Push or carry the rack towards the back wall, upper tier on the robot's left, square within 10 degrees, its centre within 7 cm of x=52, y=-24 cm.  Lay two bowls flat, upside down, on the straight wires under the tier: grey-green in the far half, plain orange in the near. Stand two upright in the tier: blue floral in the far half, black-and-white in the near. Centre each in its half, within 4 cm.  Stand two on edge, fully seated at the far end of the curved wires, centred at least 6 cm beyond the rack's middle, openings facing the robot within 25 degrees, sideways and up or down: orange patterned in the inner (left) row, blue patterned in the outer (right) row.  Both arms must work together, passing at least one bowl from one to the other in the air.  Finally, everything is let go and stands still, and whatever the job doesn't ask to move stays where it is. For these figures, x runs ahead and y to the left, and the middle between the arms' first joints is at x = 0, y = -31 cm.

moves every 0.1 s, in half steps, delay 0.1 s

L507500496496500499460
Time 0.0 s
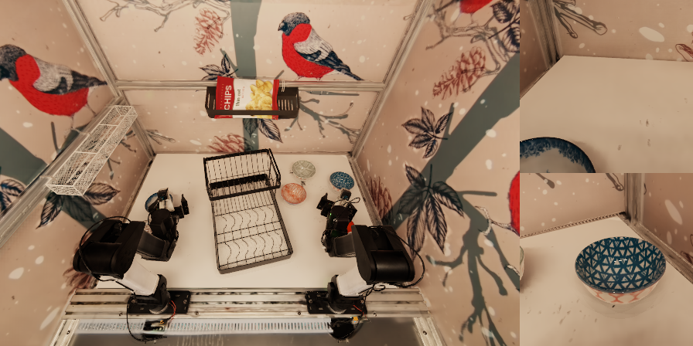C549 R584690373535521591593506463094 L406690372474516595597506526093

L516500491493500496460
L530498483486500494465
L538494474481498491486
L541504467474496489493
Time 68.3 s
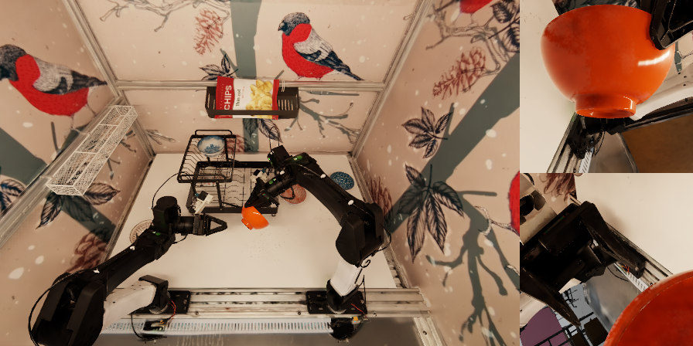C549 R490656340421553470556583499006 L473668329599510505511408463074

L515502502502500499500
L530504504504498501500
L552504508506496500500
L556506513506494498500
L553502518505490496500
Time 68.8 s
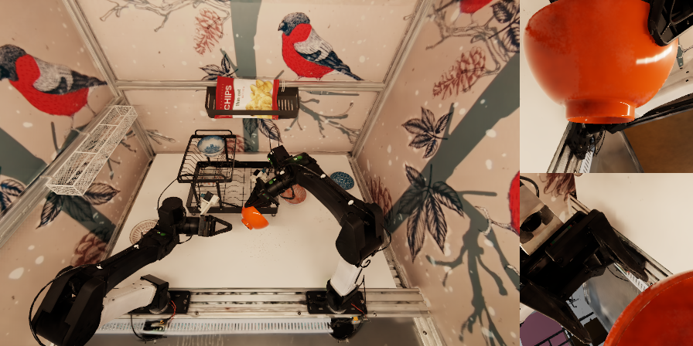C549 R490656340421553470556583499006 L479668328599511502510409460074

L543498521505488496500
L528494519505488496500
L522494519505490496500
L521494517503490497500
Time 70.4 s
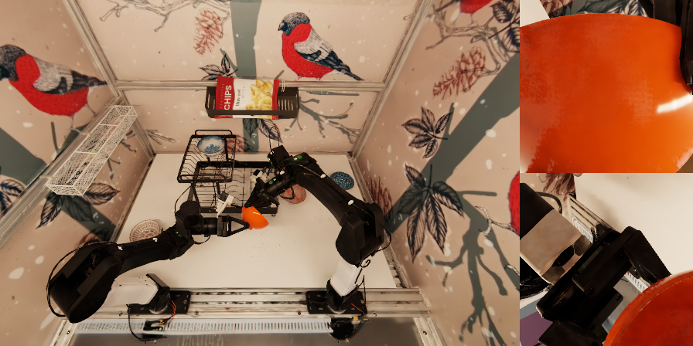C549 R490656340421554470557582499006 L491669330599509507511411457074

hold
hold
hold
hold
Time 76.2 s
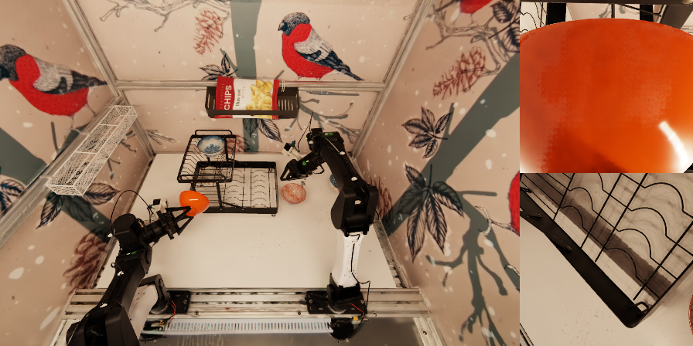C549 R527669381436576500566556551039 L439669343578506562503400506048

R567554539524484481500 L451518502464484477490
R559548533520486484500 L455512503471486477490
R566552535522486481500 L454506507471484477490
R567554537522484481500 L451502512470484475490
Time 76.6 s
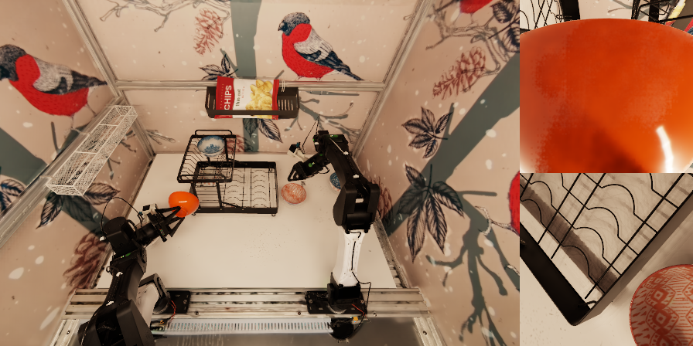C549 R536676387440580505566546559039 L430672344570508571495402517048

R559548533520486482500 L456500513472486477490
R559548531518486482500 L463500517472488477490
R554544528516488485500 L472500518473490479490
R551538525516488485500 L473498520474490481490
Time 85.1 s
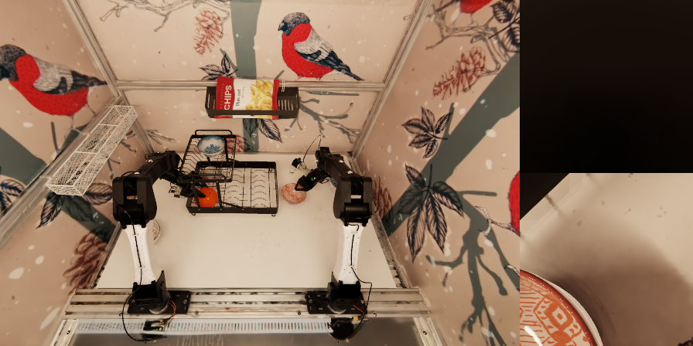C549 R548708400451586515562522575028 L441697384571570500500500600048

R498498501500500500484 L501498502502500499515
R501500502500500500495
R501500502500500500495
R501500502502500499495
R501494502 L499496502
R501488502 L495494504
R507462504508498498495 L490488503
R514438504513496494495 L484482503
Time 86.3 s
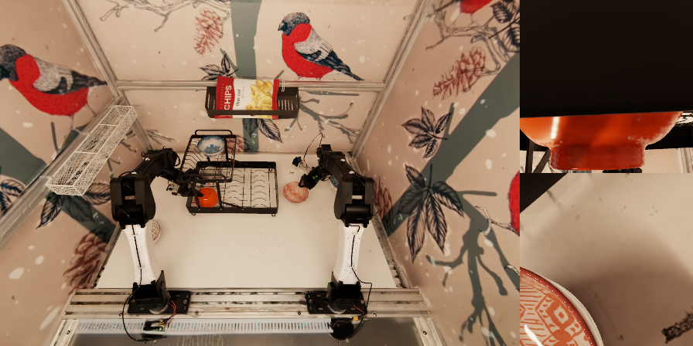C549 R550702400455588518559513579006 L438693385571570501500498600063

R493396512547482491495 L435486475498500513500
R479408514547482491495 L433490463503500524500
R464410519551478488495 L432494453506500536500
R465420516543482492495 L448490457507500531500
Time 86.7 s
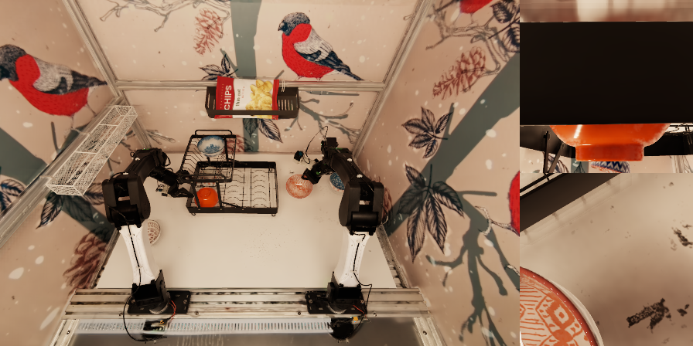C549 R551691401459586531553495585006 L429693381567574501497501600063

R460402522550482492495 L446482457513500538500
R464392527555482490495 L446484457516500541500
R458386527563480488495 L444490441514498548500
R452380528567478487495 L437488441515496552500
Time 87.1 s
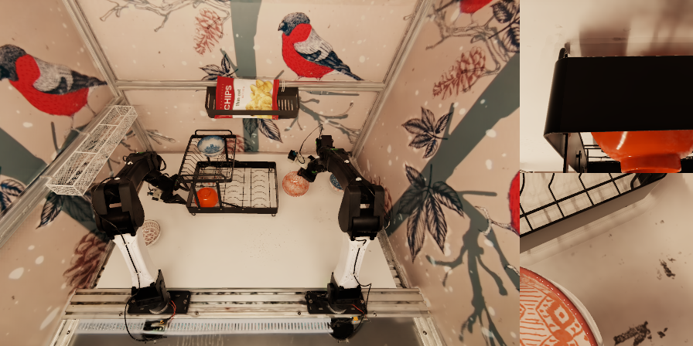C549 R545685403460582540544479587006 L423693372555583502497500600063

R446380528571478486495 L434490444516494554500
R445380533573478485495 L432494445514492554500
R441382534573480487495 L432496445512492555500
R437380535576480489495 L434496444512492555500
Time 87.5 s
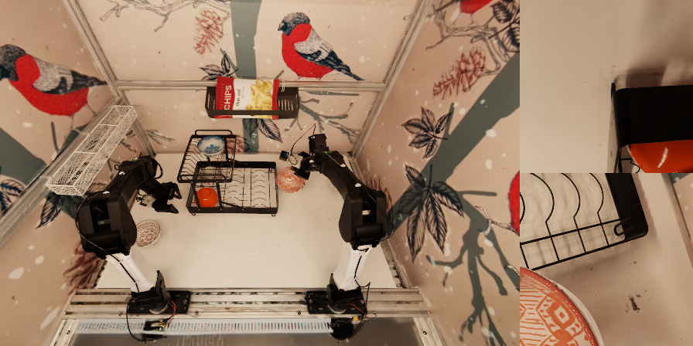C549 R537677404460575552530457585006 L417692361535593506497495600063

R435382535578482488495 L434494444512492555500
R433380536580482489495 L433494442514492556500
R433382536581482491495 L435492442514494556500
R433382536583482491495 L436492444514494556500
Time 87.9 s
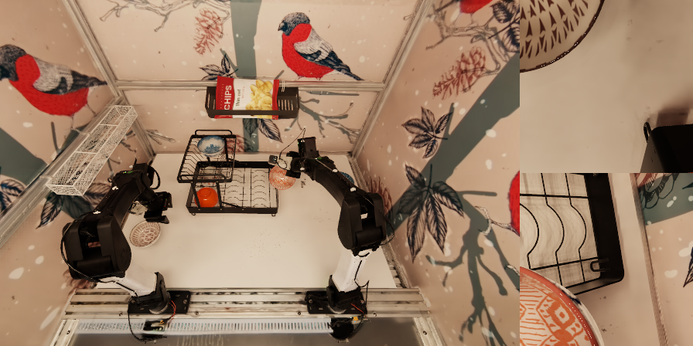C549 R526673405459566563516437576006 L410692350514599510496491599063

R433384536585484492495 L434492446512492557500
R431384535586484494495 L432492445512492557500
R428390533588484495495 L432492445512492557500
R428398533588484495495 L431490443513492559500
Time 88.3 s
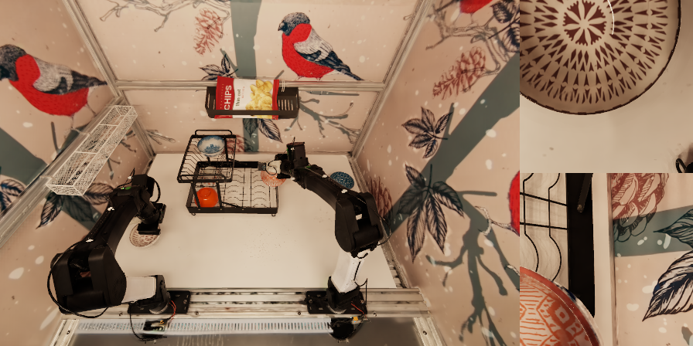C549 R515672407455553572502420560006 L404692338491599513497487599063

R430422533588484493495 L436488450512492555500
R434444531585486492495 L439486453511492553500
R439454526577490494495 L445486468511492545500
R446444522570494498495 L452486478511494537500
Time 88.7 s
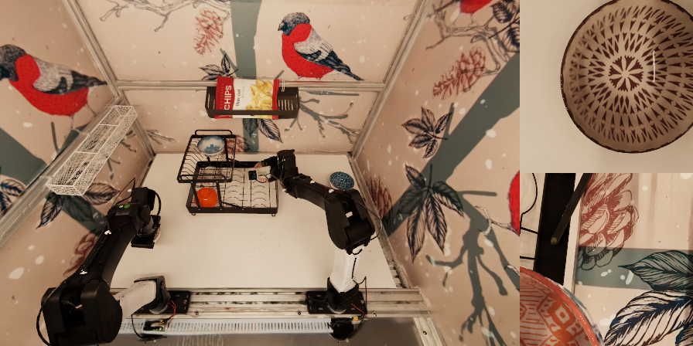C549 R504675409450538578489408538006 L398692328471594516498482598063

R454426520566498504495 L459486489508494529500
R464410519560500508495 L465486493507496525500
R480406516553502510495 L470488498506496521500
R482410511545502512495 L475488499506496519500
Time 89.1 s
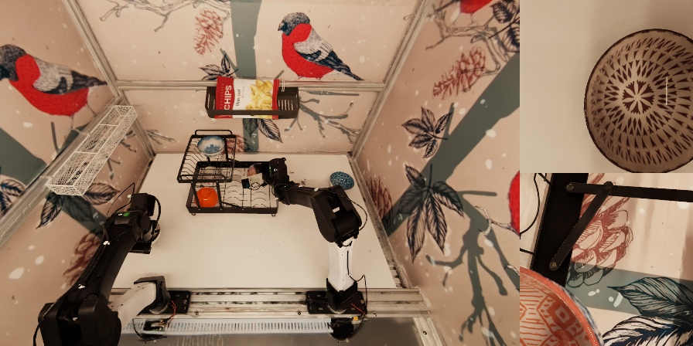C549 R496680411447529580481404522006 L395692325462591517498481598063

R484416509541504513495 L475488501507498519500
R481422507537504512495 L477488500507498517500
R479426506534502511495 L477488500507498517500
R481426506532502511495 L477488500507496517500
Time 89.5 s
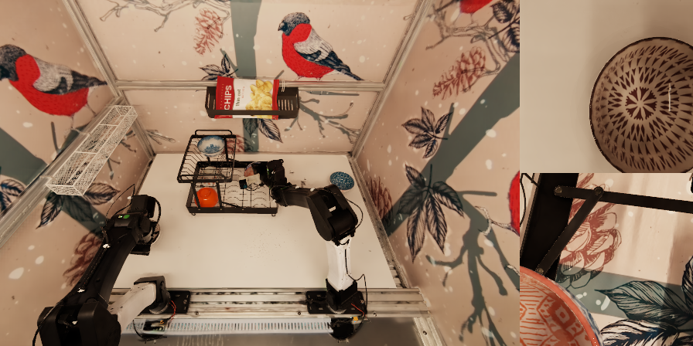C549 R493680411447525581481403518006 L394692324460590518499480598063

R481420507533504513495 L477490500505496517500
R484416509535504515495 L479490500504498515500
R488410510534504515495 L480488502506498515500
R493406512534504515495 L480488504506498513500
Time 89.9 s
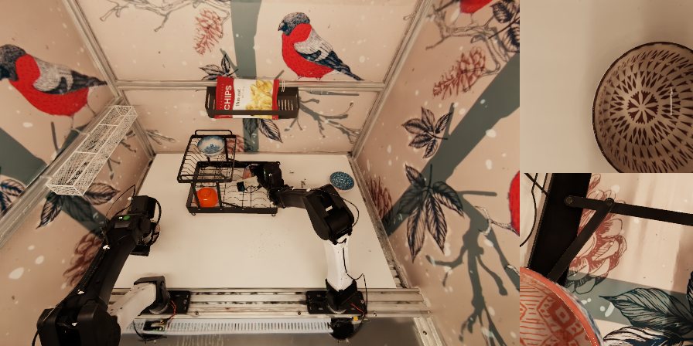C549 R491683410448526581479404517006 L394692324458589518499480598063

R498404513534504515495 L480488504506498513500
R497402511534504515495 L480490504504498513500
R495402512532504518495 L483492505503498512500
R495408510530502516495 L488494503503500510500
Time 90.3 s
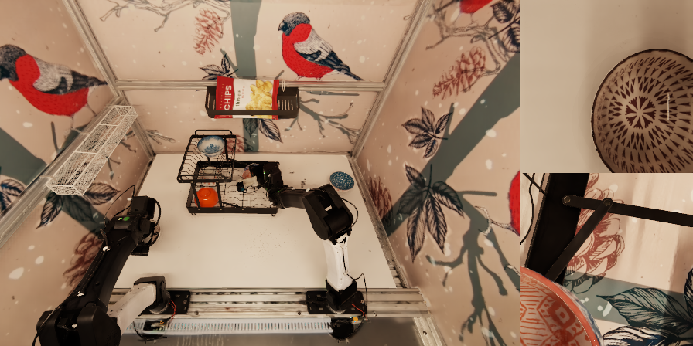C549 R491682410448524582479403515006 L392691324456588519499479598063

R496416507527502515495 L492496502
R496426507523500514495 L496498501
R499438504520500511495
R499450502515500508495
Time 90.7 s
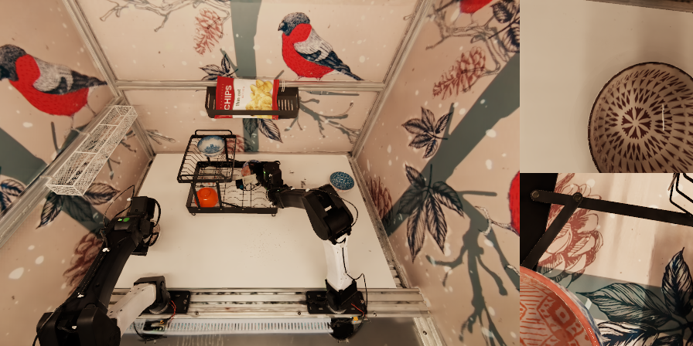C549 R490677412448516584483402508006 L391691324453586520499477597063

R500464500510500505495
R502476499505500503495
R501482498
R501488498
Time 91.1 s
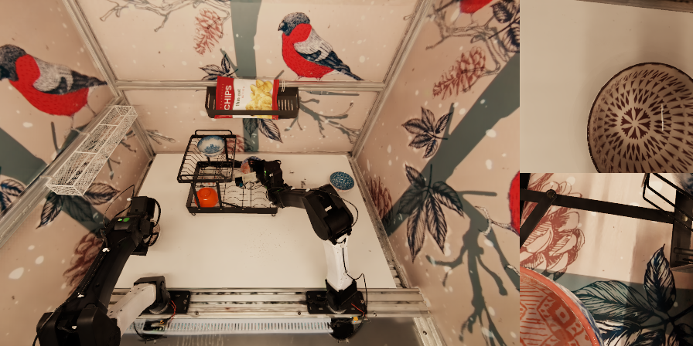C549 R490673412448511585485401504006 L391691324452586520499477597063

R499494498
hold
R500508500
R500508500
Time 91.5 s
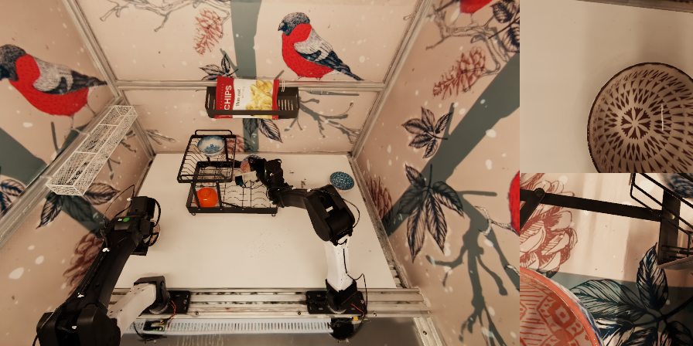C549 R490671412448509585486401502006 L391691324452586520499477597063

R500508500
R500508500
R500506500
R500506500
R500506500
R500506500
R483522507 L499510502499500498476
R467538514 L497518503499500498476
R446546522 L488546508499500498487
R433564528 L479566512
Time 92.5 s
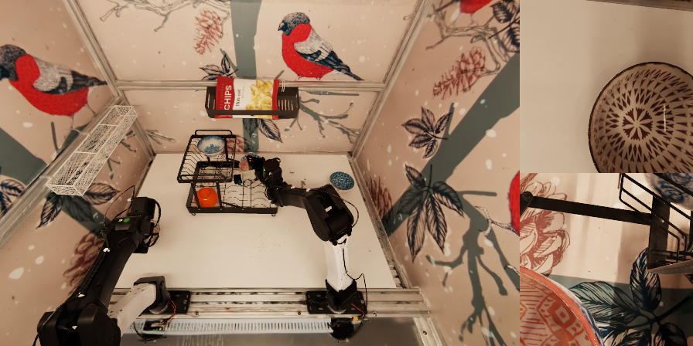C549 R488668413447507585487401500006 L391692324452586519500478598040

R448566523493500498495 L479560514
R446560524493502498495 L476554526508502500500
R441552525493504498495 L473548535513504501500
R433554528493504496495 L474538532513504501500
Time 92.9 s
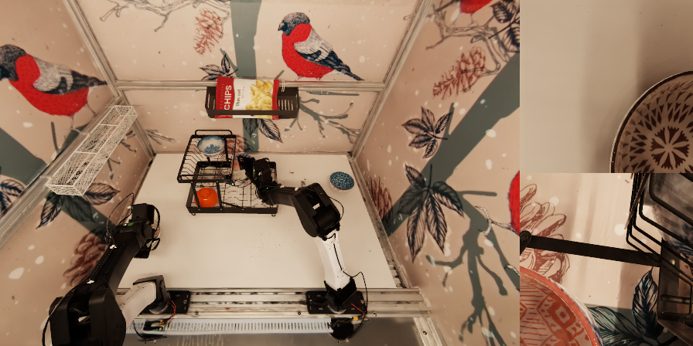C549 R477671416446506584488401499006 L387704323453587515498482598040

R433566519490502495495 L482524530511504501500
R453568509488502495495 L490504530511506501500
R465572502490500495495 L494498523509504502500
R469578492490498495495 L498500513506502500500
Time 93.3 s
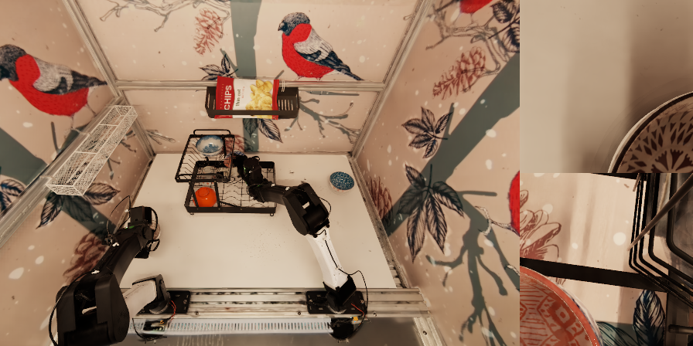C549 R469673420448505585488401499006 L384708326453586518499479598040

R481584499488502495495 L498500509
R496584509486510496495 L500500506
R504574513489512497495 L500500506
R505564509485512498495 L499500504
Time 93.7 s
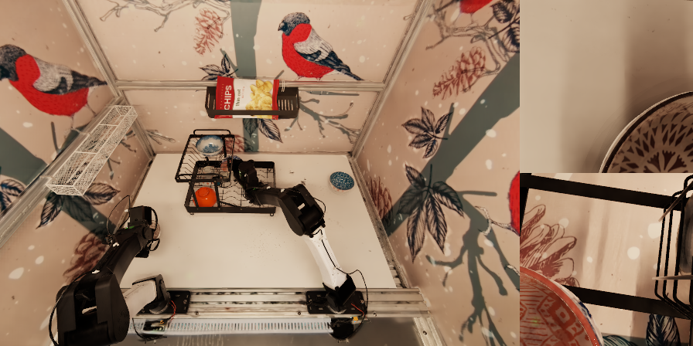C549 R466679419448508585487401501006 L384708326452586519500478598040

R502562506479512500495
R499560502479508500495
R500562500472506498495
R501566496466506497495
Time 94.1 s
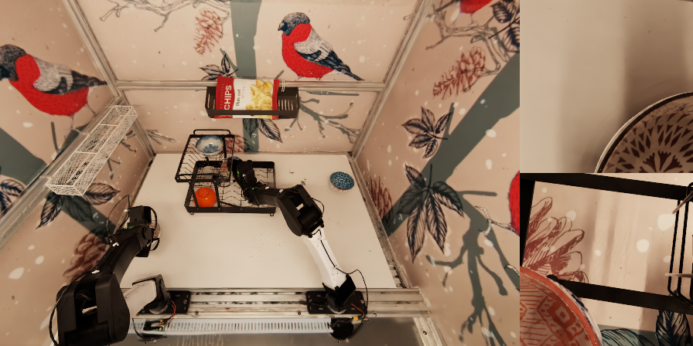C549 R466680419452511587487401505006 L384708327453586520500477597040

R502564493462504497495
R504554491462504497495
R504540491470504498495
R502526493479502500495
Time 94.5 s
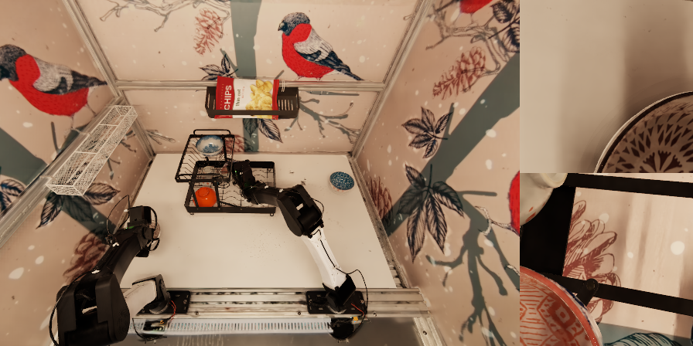C549 R466686419454524585485403519006 L384708327453586520500477597040

R503516495486502502495
R505512496490502501495
R508510498492502500495
R508510498492502500495
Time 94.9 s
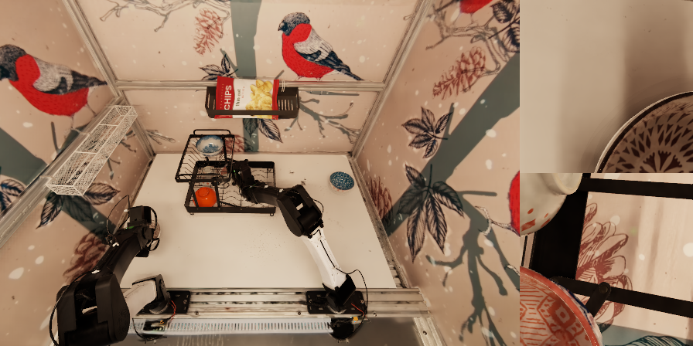C549 R466688418454527585486404523006 L384708327453586520499477597040

R506510498494502500495
R506510498
R504508499
R504508499
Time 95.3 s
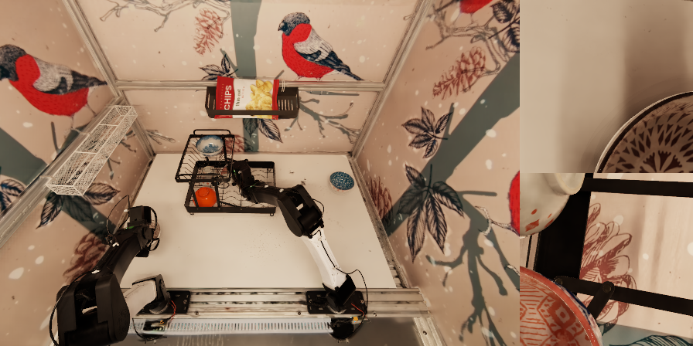C549 R466688418454529584486404525006 L384708327453586520499477597040

R504506499
R504506501
R502506499
R502506499
R502506499
R502506499
R502506499
R502506499
R502506499
R502506499
R502504499
R502506499499500498540 L500500500500500500460
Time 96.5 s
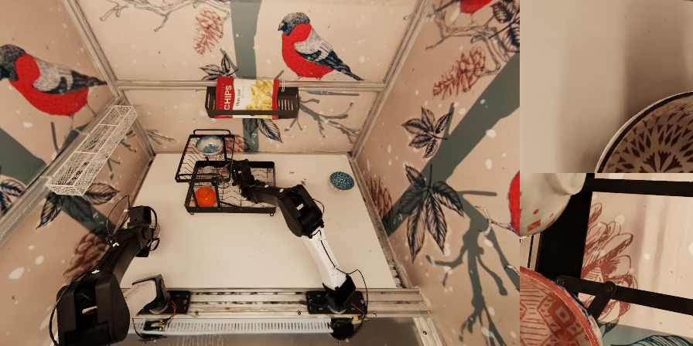C549 R466688418454529584486404526006 L384708327453586520499477597040

R502504499499500498540 L500500500500500500460
R499504498499500498528 L500500500500500500483
R498504499 L500500500500500500494
R498504499 L500500500500500500494
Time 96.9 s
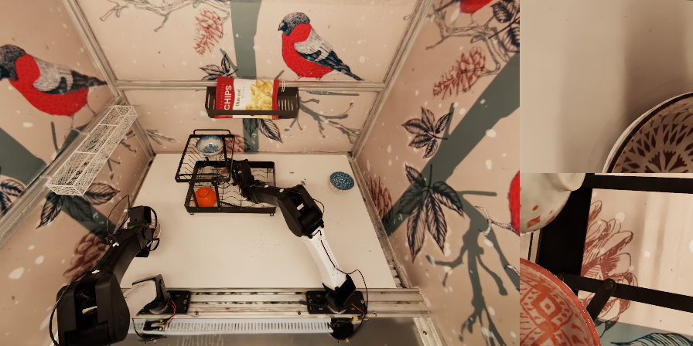C549 R466688418455529584486404526046 L384708327453586520499477597007

R499504498 L500500500500500500494
R498504499
R498504499
R505500488 L500494500
R510496478 L501488502
R530488460 L507468502500504500494
R544472450 L514448504502508501494
